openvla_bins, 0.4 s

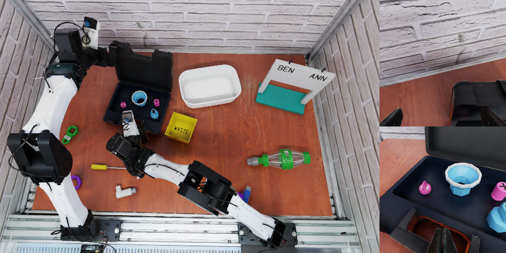R -223 -14 915, -18 -70 69, 98 -16 10, 0. L -311 -286 848, 19 -56 80, 97 23 -7, 88. Camera 911, 1 -34 -94

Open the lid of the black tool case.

128 128 128 128 128 128 0 128 128 128 128 128 128 255
